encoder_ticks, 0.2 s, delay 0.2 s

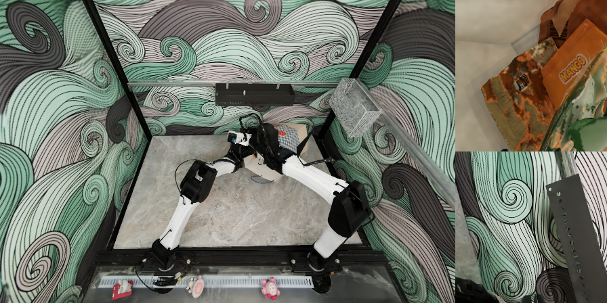R joints 35 98 81 3 7 -65, 449 -10 333, 87 45 -22, 36 -25 90, 4. L joints -35 141 104 39 24 96, 512 -151 207, 50 -87 3, 12 3 -99, 27. Camera -153 60 887, 65 0 -76, 0 -100 0
2441,3158,2974,2086,2131,1305,4,1646,3652,3232,2488,2323,3144,27

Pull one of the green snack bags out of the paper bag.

2441,3158,2974,2086,2131,1305,0,1639,3658,3235,2484,2309,3132,18
